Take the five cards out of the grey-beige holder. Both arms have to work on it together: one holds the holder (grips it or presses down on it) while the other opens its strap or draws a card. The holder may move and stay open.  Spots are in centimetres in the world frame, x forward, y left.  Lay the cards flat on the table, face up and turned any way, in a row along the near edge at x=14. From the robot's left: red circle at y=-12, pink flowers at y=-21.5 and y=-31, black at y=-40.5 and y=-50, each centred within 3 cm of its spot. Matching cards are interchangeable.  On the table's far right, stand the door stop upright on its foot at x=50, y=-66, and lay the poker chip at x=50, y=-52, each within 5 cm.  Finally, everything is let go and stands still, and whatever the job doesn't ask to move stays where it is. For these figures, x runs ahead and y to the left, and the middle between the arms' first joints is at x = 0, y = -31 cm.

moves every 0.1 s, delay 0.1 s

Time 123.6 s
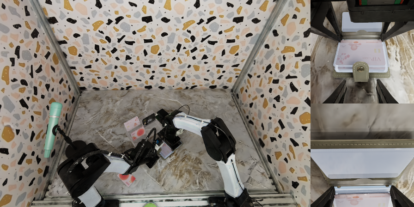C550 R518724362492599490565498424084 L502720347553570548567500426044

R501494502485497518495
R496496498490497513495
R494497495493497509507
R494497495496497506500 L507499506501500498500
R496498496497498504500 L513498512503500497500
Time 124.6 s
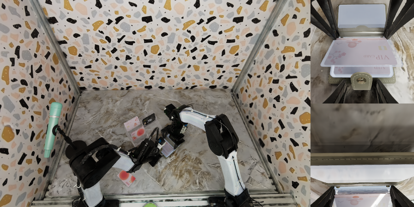C550 R520722363477594477567498425084 L506724350554569549567500426044

R498500499 L512495510504500496500
R498500498 L509499508503500496500
R497500498 L507503506503500497500
R496500497 L506503505502500497500
R495500496 L505502504
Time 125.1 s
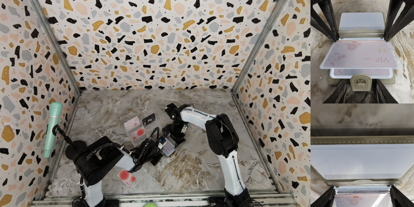C550 R521722364477595477566498425084 L508724352556566550567500426044

R495500496 L505501504
R495500496 L504502503
R495500496 L504502503
R496500496 L504502503
R496500497 L504502503
R496500497 L504502503
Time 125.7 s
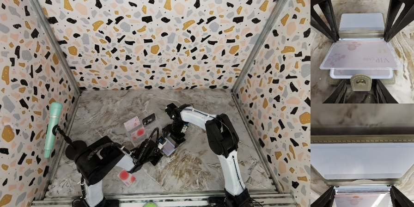C550 R521722364477595477566498425084 L508724352556565551567500426044

R496500497 L504502503
R496500497 L504502503
R496500497 L504502503
R497500497 L504502503
R497500497 L504502503
R497500497 L504502503
R497500497 L504502503
R497500497 L504502503
R497500497 L504502503
R497500497 L497500497
R497500497 L489498490
R497500497 L484497486
R498500498 L481497483
R504501503 L489490490
R511502508502501497500 L495485495
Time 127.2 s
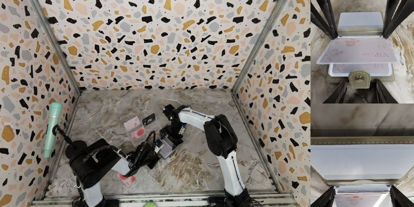C550 R517722361473593474567499426084 L503724348556565551567500426044

R514502511503502496500 L502483502
R513502510504501495500 L506483506
R513502509504501495500 L507487506
R511502508503501496500 L508486507
R507501505502500497500 L507486506503501498500
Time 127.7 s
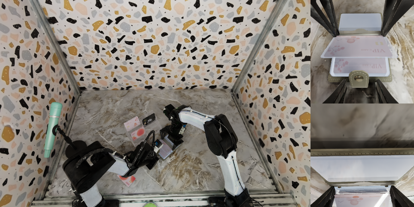C550 R518722362473593474567498426084 L502723347555567550567500426044

R504500503 L506487506503501498500
L506486507503500497500
L507485507503500497500
L506486506503500497500
L504490504502500498500
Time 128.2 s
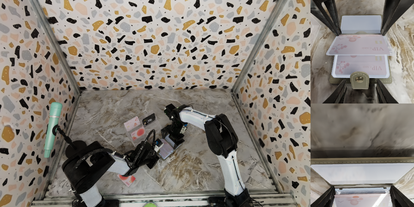C550 R519722363476594476566498425084 L503721348555566551567500426044

L501496502
hold
hold
hold
hold
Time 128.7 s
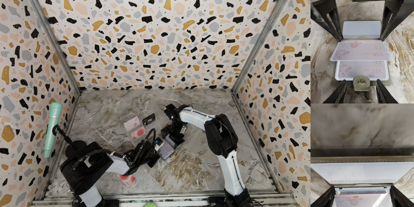C550 R520722363476594475567498426084 L504719348556565551567500426044

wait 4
L505502504
L510503509
L513505511
L512510510
L507514505
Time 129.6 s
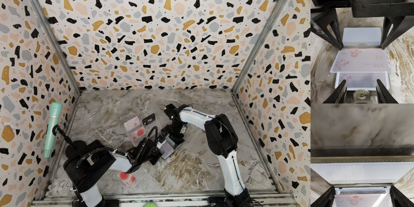C550 R519722363476594475567498426084 L507718352557564552567500426044

L504516502
L502517499
L501517498
L499515498
L497514497
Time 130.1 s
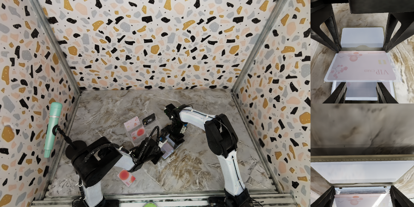C550 R519722363476594475567498426084 L509721354557563552567500426044

L496514495
L496514494498500502500
L496514494498500502500
L495515494498500502500
L494514493497500503500
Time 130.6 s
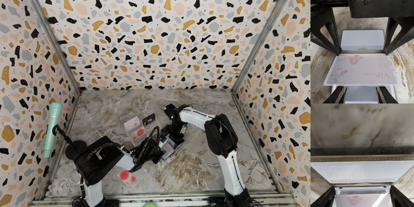C550 R520722363476594475567498426084 L510721354558561553567501426044

L493514493497500504500
L493513493496500504500
L494513493496500504500
L494513493496500504500
L494513493496500504500
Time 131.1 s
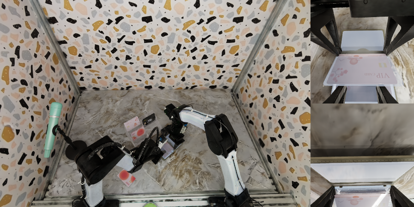C550 R520722363476594476567498426084 L510721354559560554567501426044

L494512493496500504500
L494511494496501504500
L495510495497501503500
L495509495497500503500
L495509495497500503500
L495509495497500503500
L495509495497500503500
L496509495497500503500
L495509495497500503500
L495509496497500503500
L495509495497500503500
L496509495497500503500
R503499502503500498500 L496509495497500503500
R506499505506500494500 L495509495497500503500
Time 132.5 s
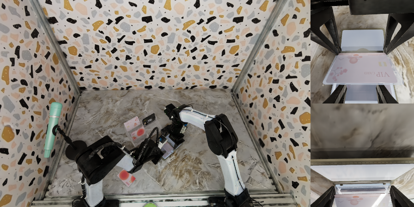C550 R520722363476594476567498426084 L510722354559560554567501426044

R512499511508500492500 L495509495497500503500
R518498516510500490500 L496509495497500503500
R523496520510501490500 L495509495497500503500
R526494522510500490500 L496509495497500503500
R528491524509500491500 L495509495497500503500
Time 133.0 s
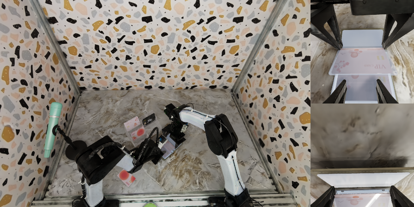C550 R522723365483597481567498426084 L510722354559560554567501426044

R532490527508501491500 L496509495497500503500
R534486529508501491500 L498501497494500506500
R533484528508500492500 L500493499492500509500
R544485518506499493500 L507488505490500512500
R556487507504498494500 L514484512490500512500
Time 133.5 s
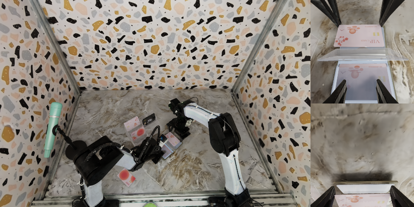C550 R531720375488599490566500425084 L510722354555566551567501426044

R567488484502497494500 L527483523490500511500
R570484470504496495500 L537483532491500511500
R557483453505494496500 L543485537493500508500
R544485445507494496500 L543487537495500506500
R525488438507494496500 L528475526
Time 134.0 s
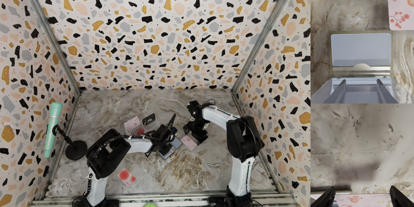C550 R555717364493599489566497425084 L518724361537586534567500426044

R511490434506494496500 L519463518505500495500
R486491439506495496500 L505451510508500492500
R467492444505497496500 L498438509509500490500
R452493452505500496500 L487424512510500489500
R447495457504503496500 L484411521513500485500
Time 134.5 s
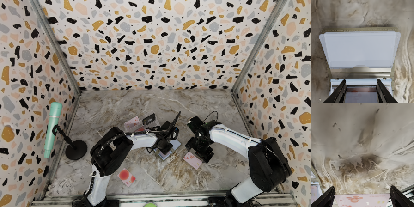C550 R551712338496600494574499433084 L514722357527593524566500425044

R443497466504505496500 L480405532516500483500
R439497476504507496500 L477407534516500483500
R434499489504508496500 L479416533516502485500
R433502495503508495500 L482422532516503486500
R436506497503508495500 L489427533517504486500
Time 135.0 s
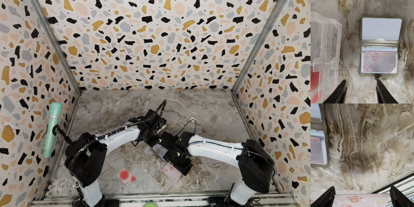C550 R522711325497600496577500436084 L496705359528593524569498428044

R438507498502507495500 L495427535518504485500
R449510498502506495500 L506432535520504485500
R458511498502505495500 L514439533521504485500
R475517498501504494500 L520444531521503485500
R486521499501504494500 L521446532522502485500
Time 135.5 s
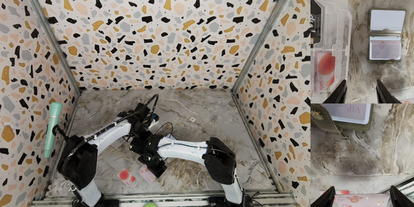C550 R494714323496600498575502433084 L488699359528594519568495427044

R498524500501503494500 L521445534522501485500
R503523501502502495500 L521445535523501485500
R503520501503501496500 L520449534522501486500
R504519501503501497500 L517461530518501488500
R507519500502501496500 L512478523512500492500
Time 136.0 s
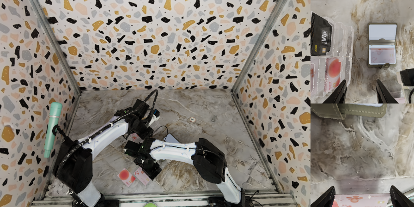C550 R489720323498600497573500432084 L490690363535589528567497426044

R508519501502501496500 L509490518508500495500
R508515501502501496500 L507495513506500497500
R508512501502501496500 L506497510505500498500
R508510501502500496500 L504499507503500498500
R509509501502500495500 L502501504
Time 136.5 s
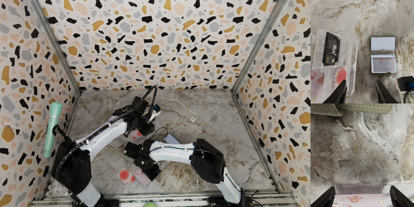C550 R489723323497600497573500431084 L493685367540584536567500425044

R509509500502500495500 L501503502
R510509500502500495500 L500504500
R509508500501500496500 L499505499
R506505500501500497500 L499504499
R503502500 L499503498
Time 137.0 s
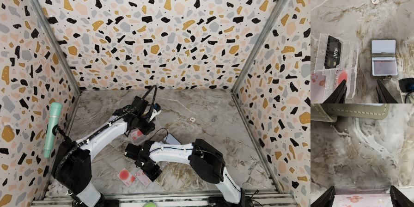C550 R491725323500600498573499432084 L493685368541583537567500425044

L499503498
L499502498
L499502498
L499502498
L499502498
R501500500500500500514 L499502499
R500500500500500500507 L499502499
